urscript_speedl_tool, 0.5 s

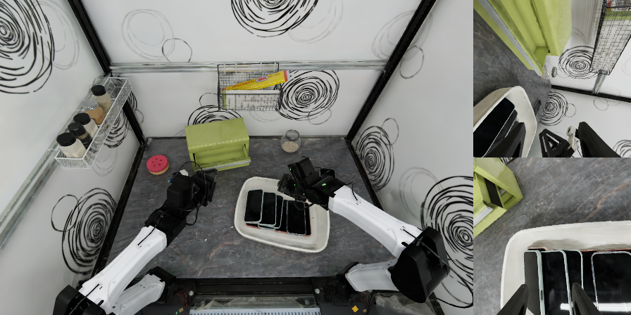R 186 716 453, -22 79 58, 89 40 -21, 47. L -79 642 440, 47 32 83, 15 -95 28, 52. Camera 887, 0 77 64, 100 0 0

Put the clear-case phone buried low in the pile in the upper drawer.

speedl(in_tool([-0.070, 0.084, -0.032, -0.31, -0.05, -0.30]), a=5) # right
rq_move(36) # right
speedl(in_tool([0.000, -0.001, -0.001, 0.00, -0.01, 0.00]), a=5) # left
rq_move(114) # left
